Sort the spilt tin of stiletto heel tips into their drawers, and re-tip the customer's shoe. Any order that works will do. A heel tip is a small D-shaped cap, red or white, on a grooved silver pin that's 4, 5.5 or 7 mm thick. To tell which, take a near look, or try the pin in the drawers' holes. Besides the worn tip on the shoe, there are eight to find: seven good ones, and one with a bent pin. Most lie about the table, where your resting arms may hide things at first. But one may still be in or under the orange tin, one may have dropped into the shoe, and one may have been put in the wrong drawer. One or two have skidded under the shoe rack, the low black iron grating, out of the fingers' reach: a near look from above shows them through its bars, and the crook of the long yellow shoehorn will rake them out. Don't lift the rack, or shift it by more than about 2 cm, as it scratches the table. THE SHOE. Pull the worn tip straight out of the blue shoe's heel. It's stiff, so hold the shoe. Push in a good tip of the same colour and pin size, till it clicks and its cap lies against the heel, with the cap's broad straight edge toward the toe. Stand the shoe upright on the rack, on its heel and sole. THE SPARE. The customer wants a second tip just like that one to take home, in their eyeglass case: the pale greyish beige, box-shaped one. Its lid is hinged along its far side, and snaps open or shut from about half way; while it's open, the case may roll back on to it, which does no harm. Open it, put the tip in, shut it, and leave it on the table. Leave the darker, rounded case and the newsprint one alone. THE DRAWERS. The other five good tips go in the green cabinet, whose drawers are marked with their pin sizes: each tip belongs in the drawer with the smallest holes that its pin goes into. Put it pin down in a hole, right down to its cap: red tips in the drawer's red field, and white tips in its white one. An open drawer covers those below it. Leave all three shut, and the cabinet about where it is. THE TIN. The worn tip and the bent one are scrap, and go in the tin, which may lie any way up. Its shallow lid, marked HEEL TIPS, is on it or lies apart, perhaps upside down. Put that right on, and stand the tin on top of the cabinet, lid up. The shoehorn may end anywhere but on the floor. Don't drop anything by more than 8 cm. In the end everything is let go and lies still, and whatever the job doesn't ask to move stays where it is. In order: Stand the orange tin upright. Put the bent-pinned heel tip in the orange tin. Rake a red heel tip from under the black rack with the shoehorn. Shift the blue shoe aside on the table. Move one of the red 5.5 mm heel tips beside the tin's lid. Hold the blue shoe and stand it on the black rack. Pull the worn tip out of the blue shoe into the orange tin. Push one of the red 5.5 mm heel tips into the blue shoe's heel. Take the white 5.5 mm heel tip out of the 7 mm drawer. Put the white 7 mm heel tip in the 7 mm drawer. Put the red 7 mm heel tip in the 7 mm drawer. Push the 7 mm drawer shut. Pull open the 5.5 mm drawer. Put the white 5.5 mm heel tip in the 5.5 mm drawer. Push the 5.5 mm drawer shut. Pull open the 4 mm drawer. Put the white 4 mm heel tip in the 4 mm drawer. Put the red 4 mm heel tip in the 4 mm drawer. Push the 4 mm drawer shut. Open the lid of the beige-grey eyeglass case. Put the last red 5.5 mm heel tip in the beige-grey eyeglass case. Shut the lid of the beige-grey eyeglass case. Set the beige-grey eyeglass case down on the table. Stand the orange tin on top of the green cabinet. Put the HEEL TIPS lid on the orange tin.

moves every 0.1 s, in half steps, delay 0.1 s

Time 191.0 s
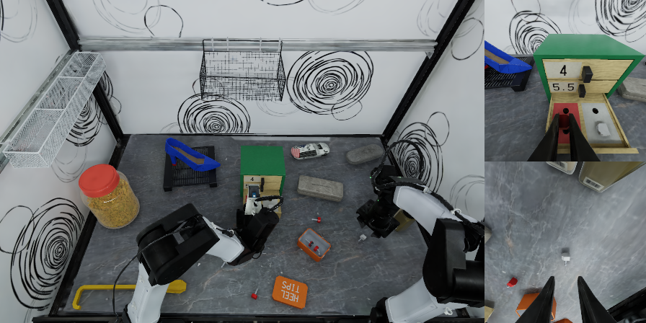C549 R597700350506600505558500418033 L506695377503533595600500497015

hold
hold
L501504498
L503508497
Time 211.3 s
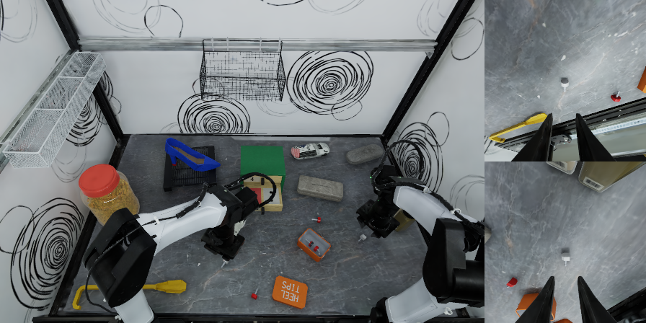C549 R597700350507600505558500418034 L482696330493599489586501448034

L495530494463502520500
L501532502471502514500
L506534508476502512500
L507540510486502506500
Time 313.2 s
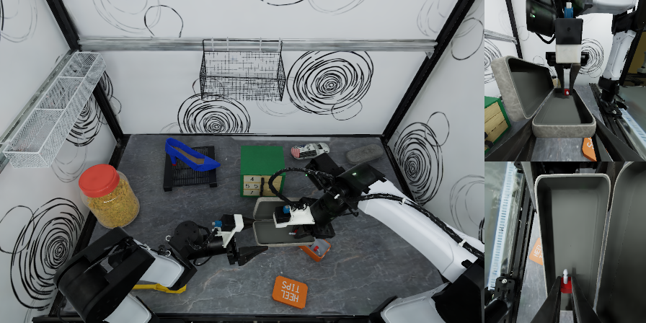C549 R532669333457590494485500599015 L511665332599493515516500401069

R505502504
R504502501
hold
hold
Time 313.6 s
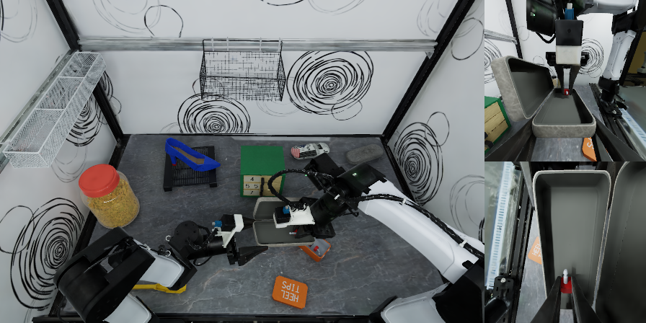C549 R532669333458591495485499599015 L511665332599493515516500401069

hold
hold
hold
R500500500498500499514
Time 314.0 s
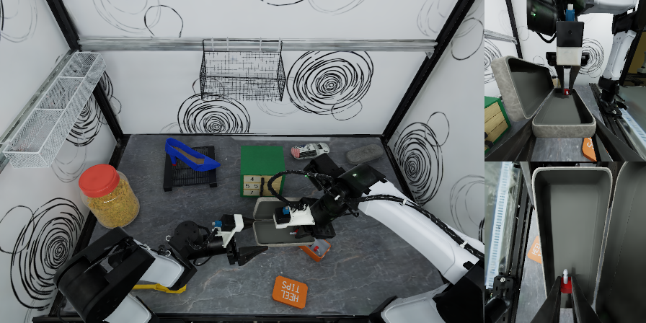C549 R532669333459591496485498599015 L511665332599493515516500401069

R500500500498500499513
R500500500500500500509
hold
hold
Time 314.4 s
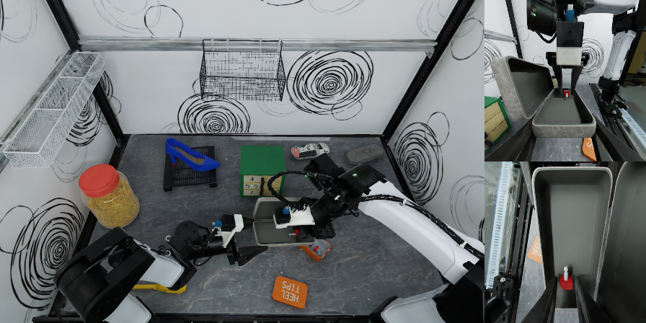C549 R532669333459591496485498599027 L511665332599493515516500401069

hold
R516476488493498496500
R533452474488498492500
R547428481493502490540
R556420487498506485540
R555402510523516478540
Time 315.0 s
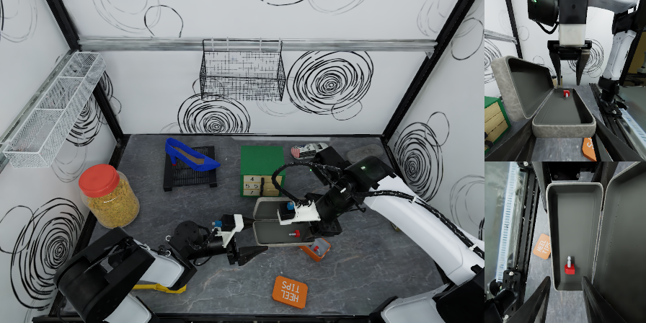C549 R536660333461592495487499599065 L511665332599493515516500401069

R548384529547522474527
R501416559556520481518
R458456579551516488505
R447512566526508491500
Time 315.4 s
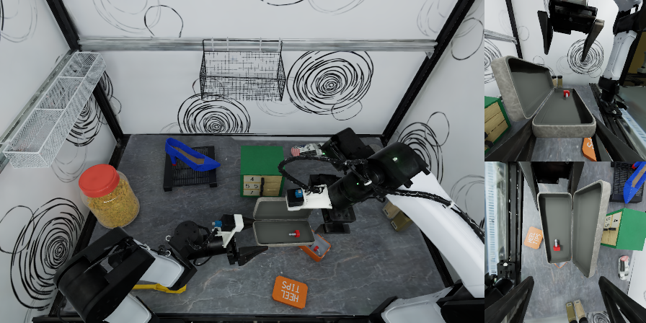C549 R538646336468593517492479597092 L511665332599493515516500401069

R452536557509504492500
R472526538
R485512523
R492504512
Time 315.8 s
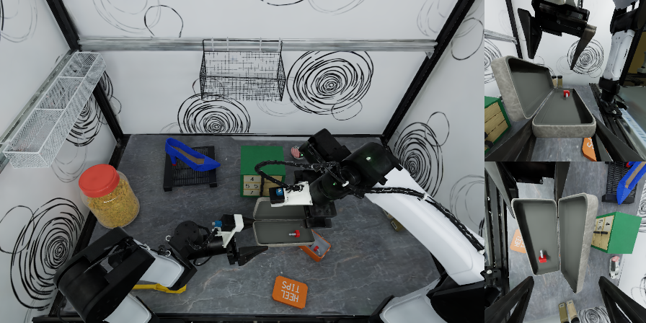C549 R532650343472593522492475596092 L511665332599493515516500401069

R495502511
R495504509
R495504509
R495504509
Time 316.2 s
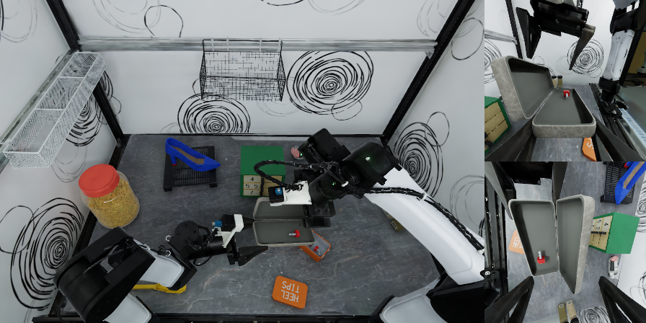C549 R532650343472593523492474596092 L511665332599493515516500401069

R498504506
R499504504
R499504502
hold
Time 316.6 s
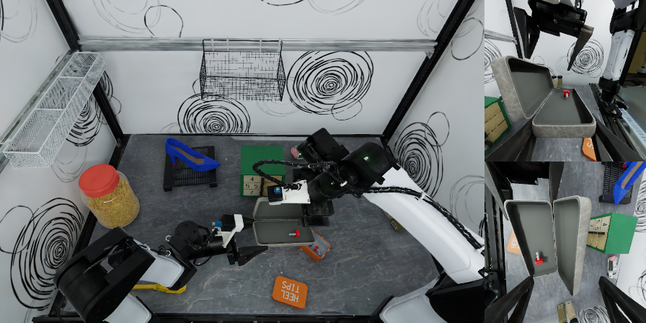C549 R531650344472593524492473596092 L511665332599493515516500401069

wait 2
R491514504503502503500
R479528508507502506500
R481536492505504506500
R488526478505504506500
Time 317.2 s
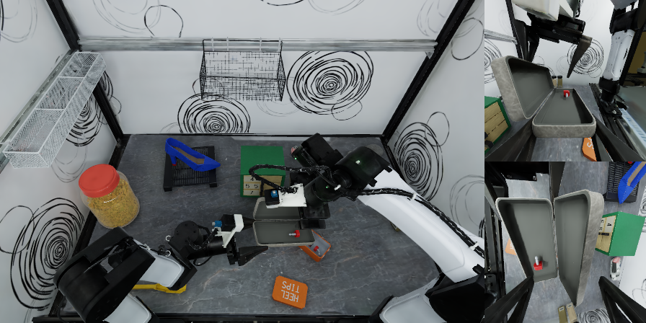C549 R530655344473594522492475596092 L511665332599493515516500401069

R500506458505504506500
R510492445505506506500
R513488433505504506500
R512494422499502504500 L499500504
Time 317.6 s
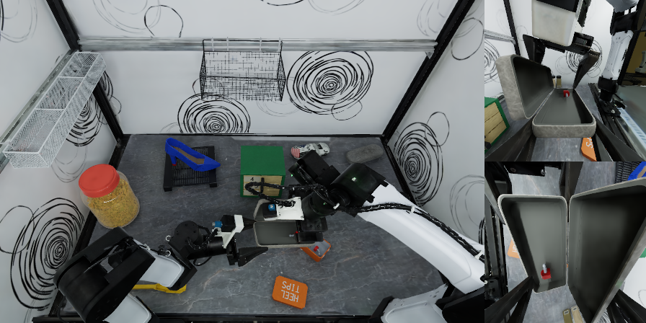C549 R530659338474593524494473596092 L511665331599493514514500401069

R514500417489494501500 L498500506
R515506415482488497500 L498498506
R516500446472484496500 L499498504
R514492475462480495500
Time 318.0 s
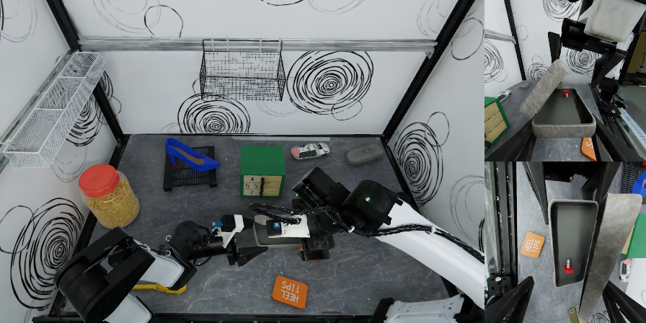C549 R531660327473594521491475596092 L511665332599493515515500401069

R508480507461484497500
R501472525465486498500
R498474527475490501500 L501500496
R495472530482494503500 L501500496
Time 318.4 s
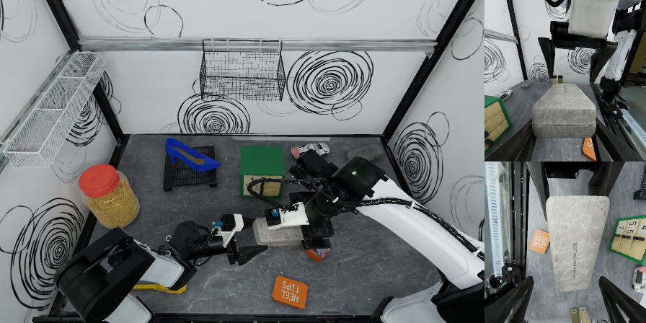C549 R531659332476597505487491599092 L510665332598493516516500401069

R500478513489496503500
R501482498493496504500
R504486487493496504500
R502486486494496505500
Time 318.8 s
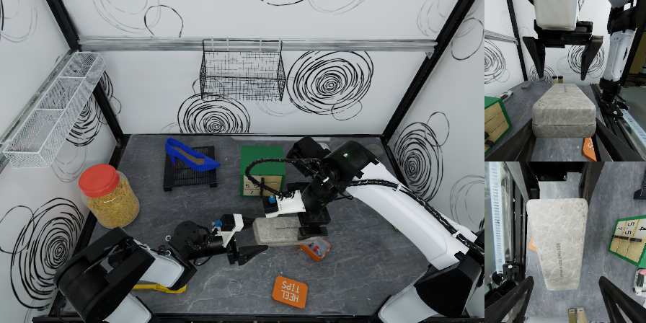C549 R530657336476597501487496599092 L510665332598492516516500401069

R501486488495496503500
R503486490
R502488494
R501494496
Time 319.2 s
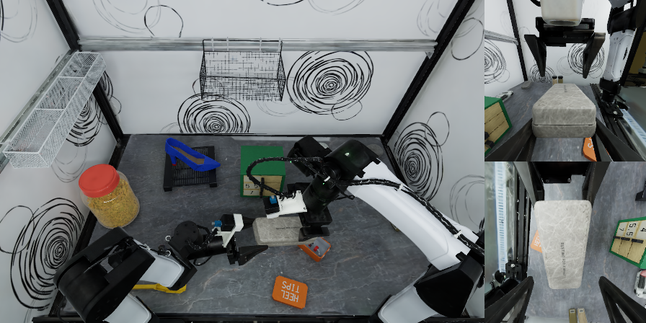C549 R530656335475597499485497599092 L510665332598492516516500401069

hold
hold
hold
hold
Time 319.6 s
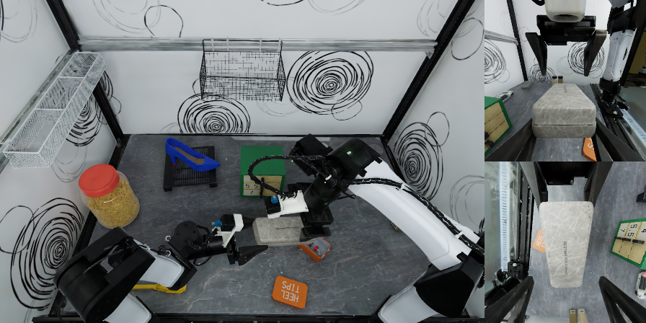C549 R530655335475597498485498599092 L510665332598492516516500401069

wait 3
R487518509505498506500
R475538515508496509500
R474552509505498506500
R479550502505498506500
R487534494503498503500
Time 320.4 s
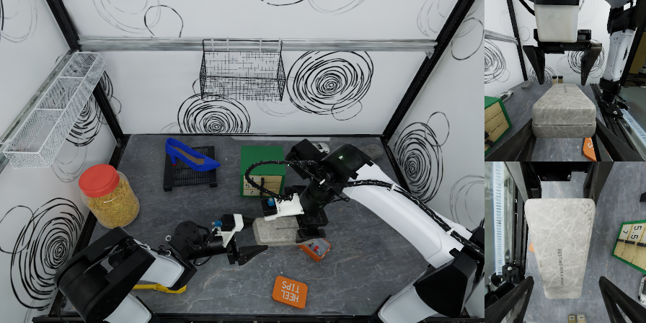C549 R529662336474597498484498599092 L510665332598492516516500401069

R491526487499498502500
R495510488
R497504489
R497500489
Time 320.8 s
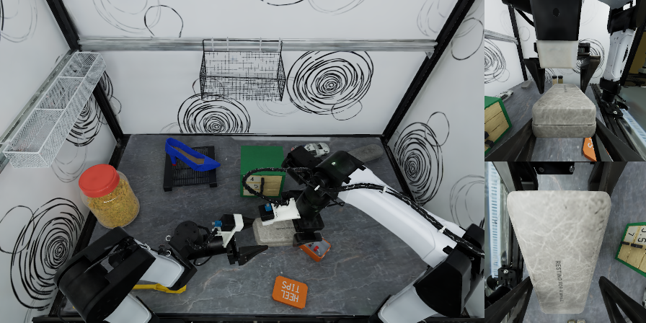C549 R528666336474597497483499599092 L510665332598492516516500401069

R497500489
R499500489
R499500489
R498498491
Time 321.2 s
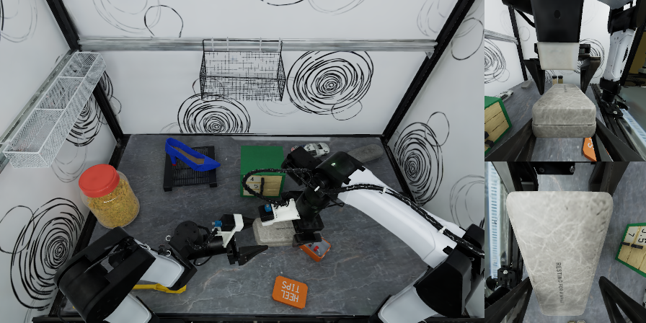C549 R528666335474597497483499599092 L510665332598492516516500401069

R497496495
hold
hold
hold
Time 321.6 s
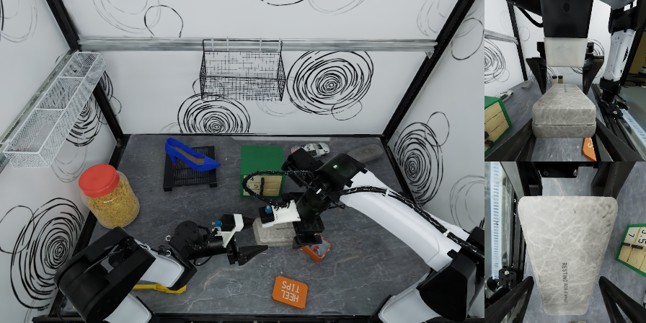C549 R528666334473596497483498599092 L511665332598492516516500401069

R502502501500500500492
R502500501500500500492
R502500501500500500484
R500498500500500500484
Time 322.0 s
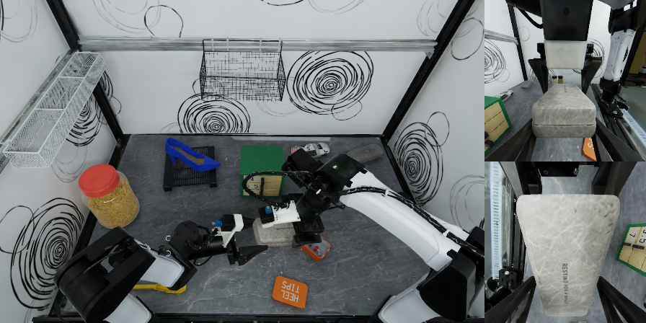C549 R528666334473596497483498599080 L511665332598492516516500401069

R500498500502500501484
R500498500502500501484
R500500500500500500484
R500500500500500500484
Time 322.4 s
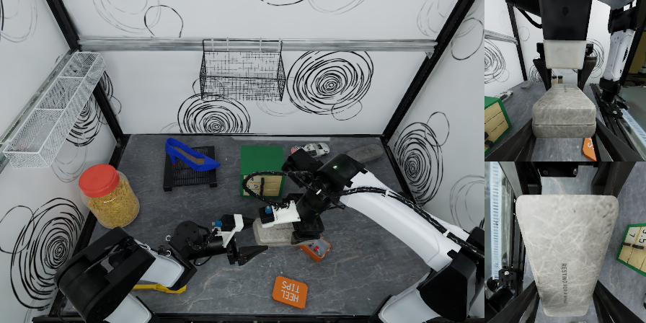C549 R528666334473596497484498599067 L511665332598492516516500401069

R500500500500500500492
R500498500500500500492
R500500500500500500492
hold
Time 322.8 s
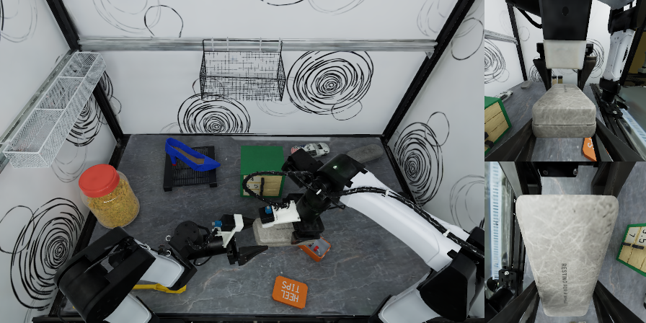C549 R528666334473596497484498599067 L511665332598492516516500401069

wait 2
L500500500498500499523
L500500500498500499523
L500500500498500499520
L500504500
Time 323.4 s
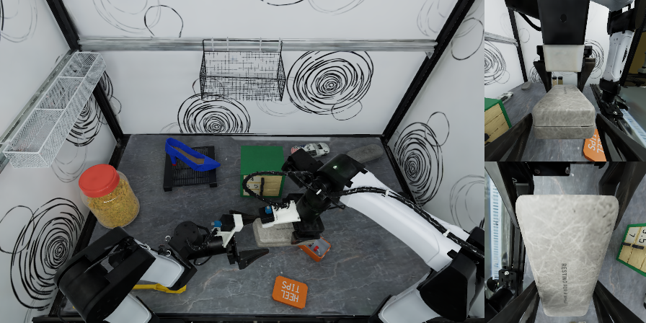C549 R528666334473596497484498599067 L510664332598491516516501401089

L500508500
L500508500
L483508489497506503500
L463508477497512503500
L443508475499510502500
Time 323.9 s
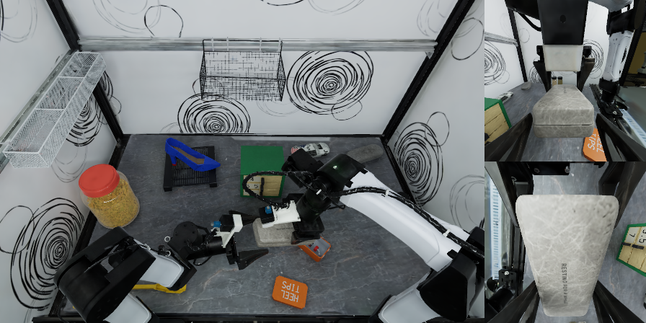C549 R528666334473596497484498599067 L508666332599492515515500401090

L436500475500510500500
L444498484502504499500
L454496493502500499500
L475494493
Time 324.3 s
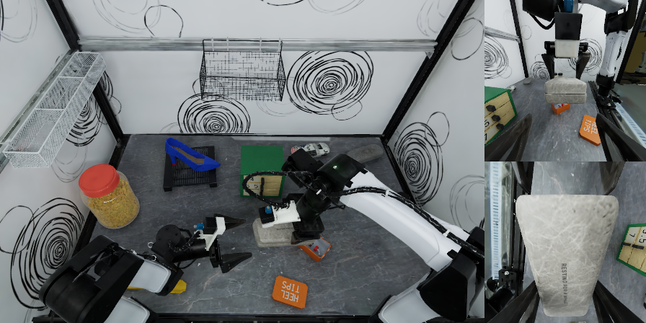C549 R528666334473596497484498599067 L498667331598493516516499401090

L490492493
L498490491
L498492493
L498492493
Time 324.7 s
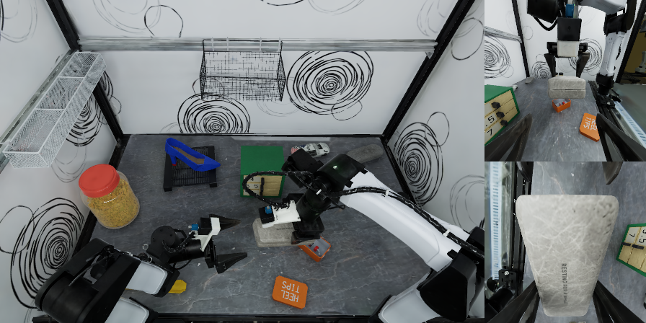C549 R528666334473596497484498599067 L497667331598493516516499401090

L500494494
L499494496
hold
hold
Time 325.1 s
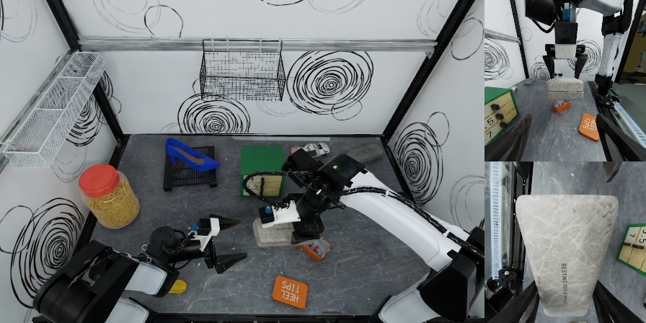C549 R528666334473596497484498599067 L497666330599492515515500401090

hold
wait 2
R532504518502502494490
R565510534503506488490
R599526569503514482490
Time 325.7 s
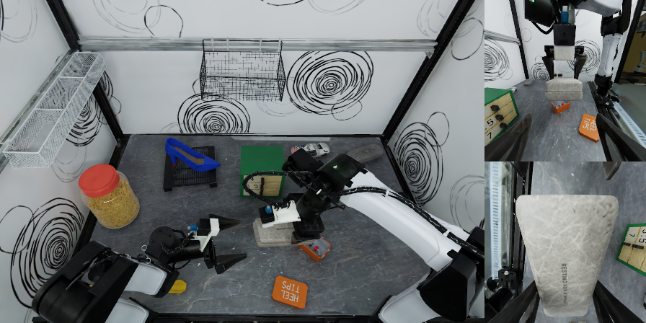C549 R529666335473596498484498599067 L497666330599492515515500401090

R619538593504520478490
R618552610503522476490
R614566617499524475490
R604572622497522474490
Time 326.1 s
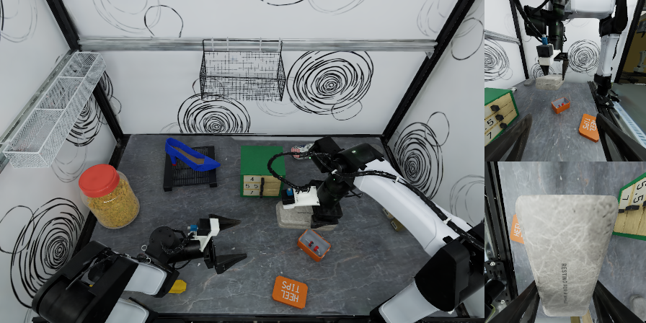C549 R546671349481598502499498600067 L497666330599492515515500401090

R600566629500522477490
R593564631504522478490
R589568628504522480490
R580574619501518482490
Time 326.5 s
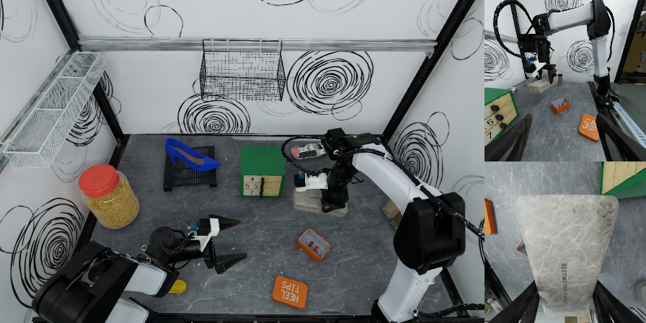C549 R562682368491600501515500599067 L497666330599492515515500401090

R569576612501516484490
R555574597500512485490
R544570586499508489490
R530564574500506492490
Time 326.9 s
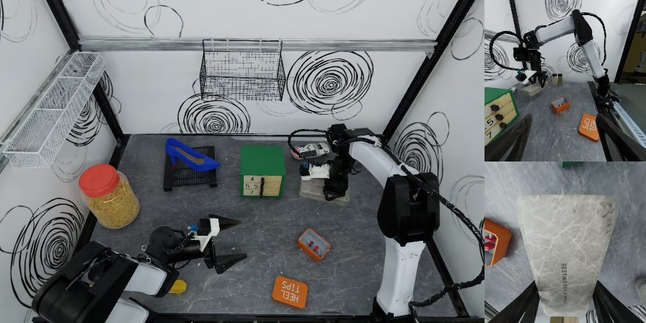C549 R571694385497600501524500597067 L497666330599492515515500401090

R524562567500504492490
R517558549500502494490
R514558537
R514552515497500495490
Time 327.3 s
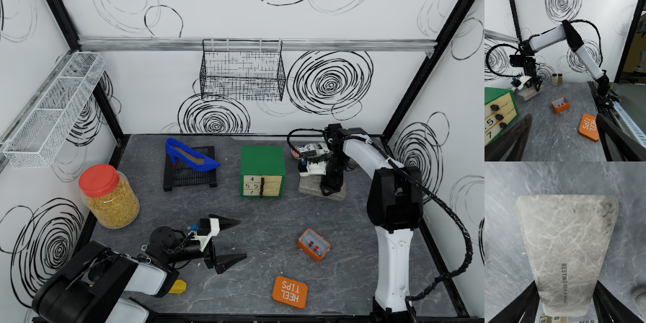C549 R572703394498600502526499597067 L497666330599492515515500401090

R515544505495500494490
R516534501495500494490
R516530494493500494490
R517530492492500493490
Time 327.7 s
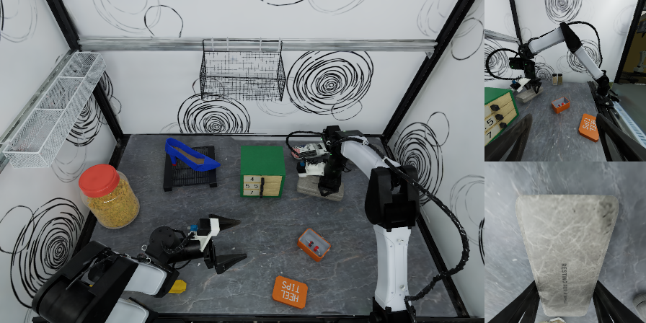C549 R572706396498600503526497597067 L497666330599492515515500401090

R517530492492500493490
R517528492492500493490
R515528492492500493490
R515524492493500496490
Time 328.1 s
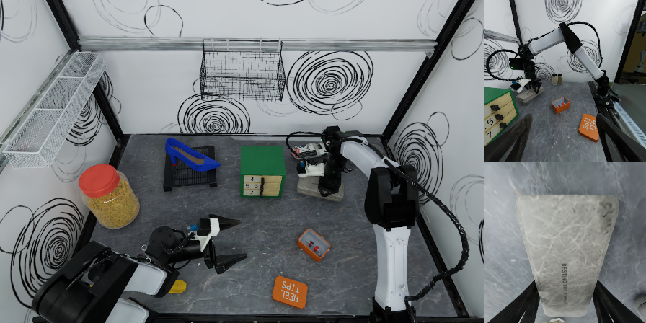C549 R573707396499600502526498597067 L497666330599492515515500401090

R510514495
R505504497
hold
hold
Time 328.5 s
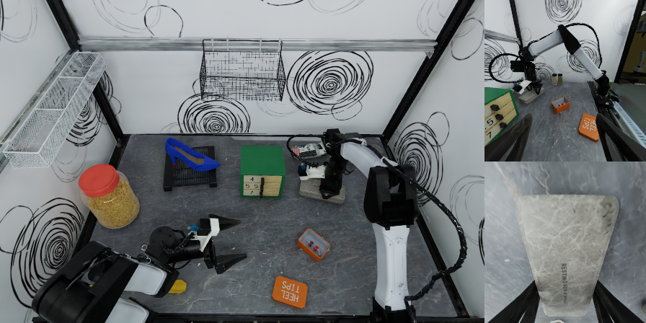C549 R574709395500600500526500596067 L497666330599492515515500401090

hold
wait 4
R499500498500500500527
R499500498500500500527
R499500498500500500518
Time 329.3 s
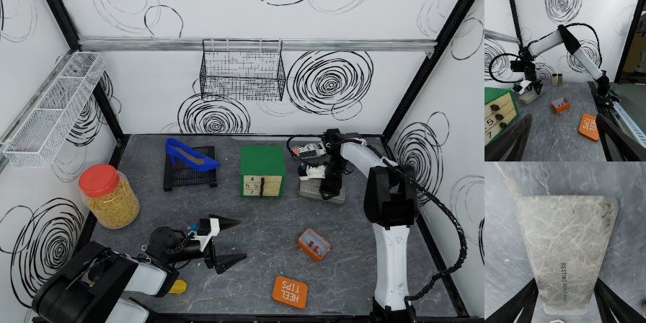C549 R574709395500600500526500597083 L497666330599492515515500401090

hold
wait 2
R499470496498502501500
R499442489496504501500
R493418494507510506496
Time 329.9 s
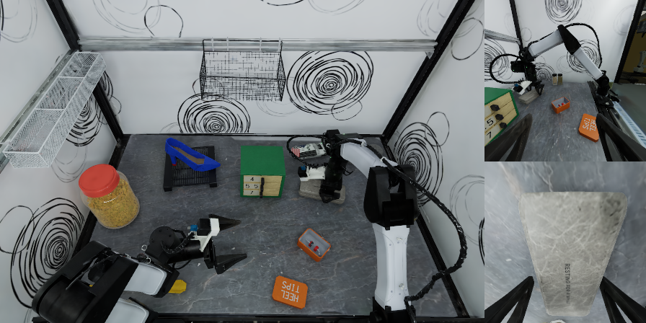C549 R575709394500600498526502597092 L497666330599492515515500401090

R487402502522514511500
R480408490530522517500
R475414480539526524500
R472434469540528528500
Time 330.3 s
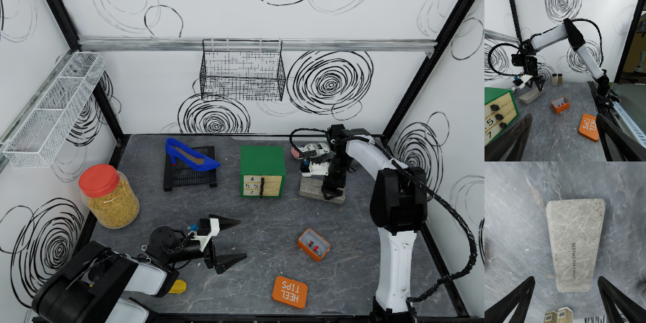C549 R574700390497600503532498595089 L497666330599492515515500401090

R471448464538528532500
R468456461539530537500
R469456457539530538500
R467456451540532543500
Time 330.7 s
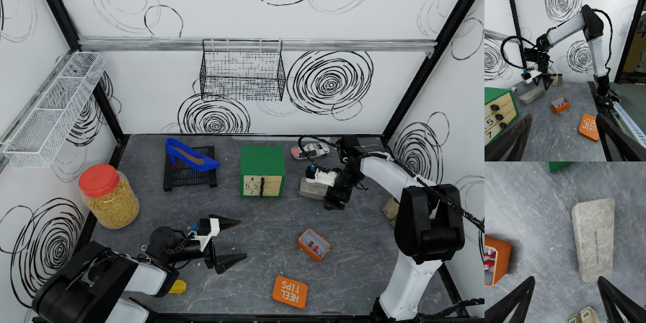C549 R570695374485597517546492588089 L497666330599492515515500401090

R465456448541532545500
R463462443540530549500
R460464438537530552500
R457472435536528554500
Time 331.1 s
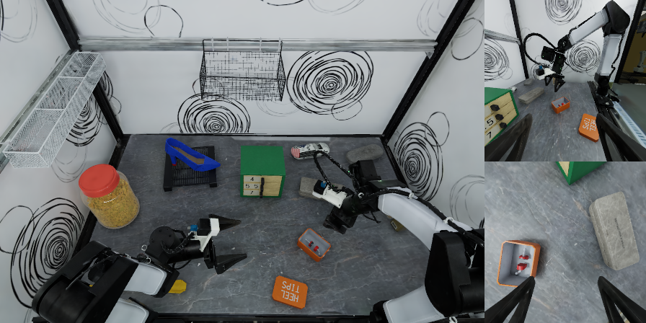C549 R567694358471590532560491579089 L497666330599492515515500401090

R455476433536526556500
R454486445535520552500
R454490457534516548500
R459510477523508534500
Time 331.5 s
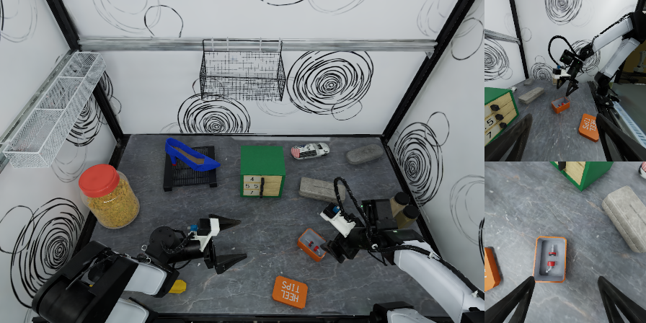C549 R563697343459580545570496571089 L497666330599493515515500401090

R461526484512502522500
R471510506511498514500
R480492517512500510500
R488474528514500508500
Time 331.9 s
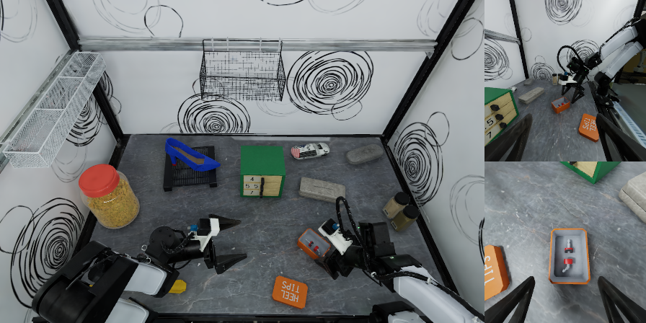C549 R560704336454576546572502570089 L497666330599493515515500401090

R488470526516500509500
R489474522515500506500
R490474520513500506500
R491478516511500505500
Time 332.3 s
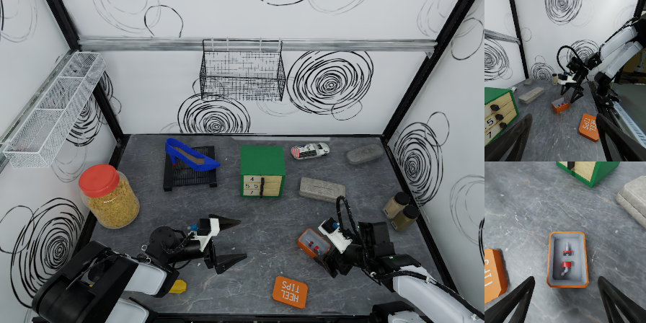C549 R559703338453574548572501569089 L497666330599493515515500401090

R493486510507498504500
R496490507
R497494503
hold
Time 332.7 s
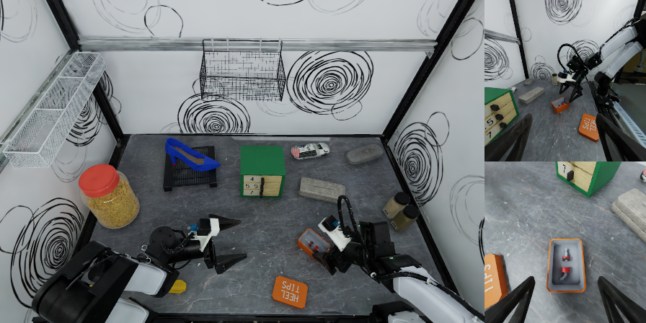C549 R558701339451571551572500570089 L497666330599493515515500401090

hold
hold
R493502523508502500500
R485504545516504503500
R480516546514504502500
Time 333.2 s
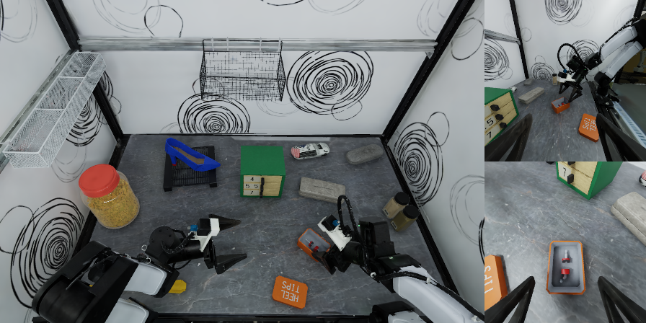C549 R557700341450569552571499570089 L497666330599493515515500401090

R485532535506504500500
R492536521
R493530517502504499500
R497528512
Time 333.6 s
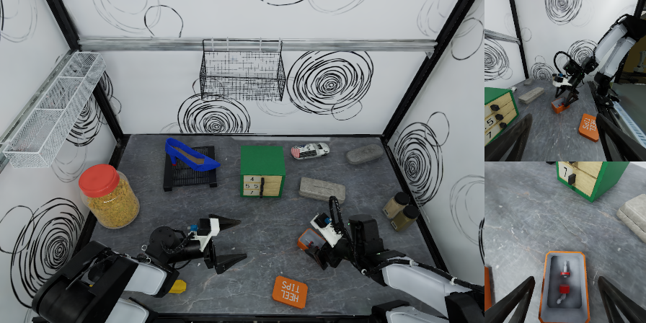C549 R554705345449569551570499571089 L497666330599493515515500401090

R498526508499504496500
R502526501497504495500
R504526495495504494500
R508522494495504494500
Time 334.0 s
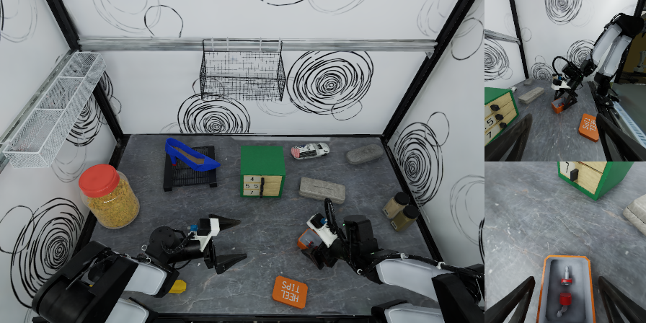C549 R552708346448569551570500572089 L497666330599493515515500401090

R508518494495504494500
R510516495495504494500
R510516495497504497500
R510516495497504497500
R510514495497504497500
